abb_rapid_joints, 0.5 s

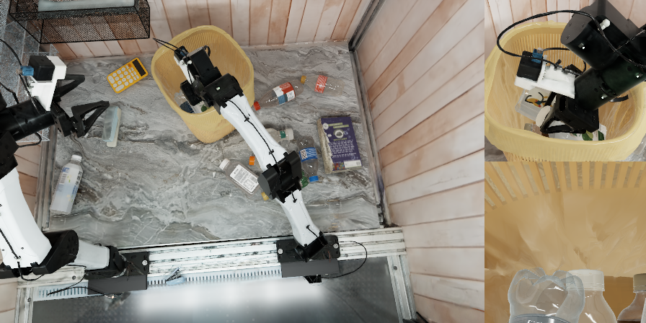R joints 32 134 139 -56 -5 0, 502 18 213, 49 42 -76, 57 -82 -8, 39. L joints 1 98 140 -78 49 25, 350 187 488, 56 -73 -39, -78 -62 5, 80. Camera 21 -95 1075, 26 -2 -97, -8 -100 0
T_ROB_R: MoveAbsJ [31.7,133.6,139.5,-55.6,-5.3,0.0], vmax, fine, tool0;
T_ROB_R: g_MoveTo 38.9;
T_ROB_L: MoveAbsJ [1.1,97.6,139.8,-78.1,48.6,24.7], vmax, fine, tool0;
T_ROB_L: g_MoveTo 79.8;

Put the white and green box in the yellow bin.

T_ROB_R: MoveAbsJ [31.9,134.5,139.8,-54.3,-5.5,-0.1], vmax, fine, tool0;
T_ROB_R: g_MoveTo 15.3;
T_ROB_L: g_MoveTo 79.9;
